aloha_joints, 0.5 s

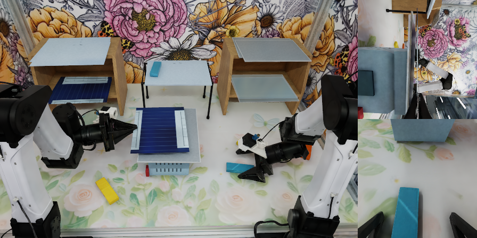R joints -12 105 41 -27 -54 -97, 264 -220 17, 15 79 -59, 99 -12 8, 88. L joints -3 105 24 79 74 -92, 299 125 148, 23 -97 -2, 5 0 100, 3. Camera -246 11 664, 75 -3 -66, -3 -100 2
[-0.057, 1.827, 0.425, 1.376, 1.284, -1.599, 0.04, -0.204, 1.826, 0.714, -0.478, -0.936, -1.685, 0.98]

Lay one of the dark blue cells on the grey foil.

[-0.079, 1.927, 0.451, 1.495, 1.300, -1.596, 0.00, -0.213, 1.839, 0.691, -0.503, -0.953, -1.675, 0.98]
